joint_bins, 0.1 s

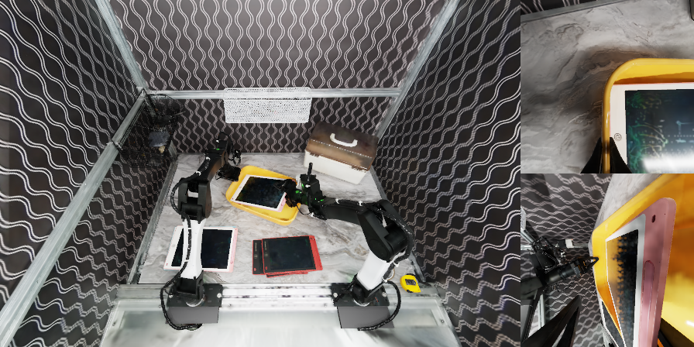R joints 29 101 52 22 -19 75, 398 -24 126, 58 69 -44, -21 -40 -89, 71. L joints -9 136 119 -58 15 14, 509 186 65, 20 -29 -94, -43 -89 18, 9. Camera -133 59 897, 63 0 -77, 0 -100 -1

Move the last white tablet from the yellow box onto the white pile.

128 128 128 128 128 128 192 128 128 128 128 128 128 0
